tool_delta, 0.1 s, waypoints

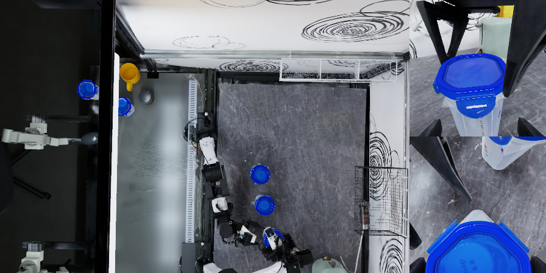R 281 1866 -422, -17 94 30, 87 0 50, 94. L 221 1895 -407, 94 10 -32, -33 5 -94, 73. Camera 2016, -1 100 2, 100 1 0

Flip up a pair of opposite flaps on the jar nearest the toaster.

R499500499500499500493 L499500500501499500499
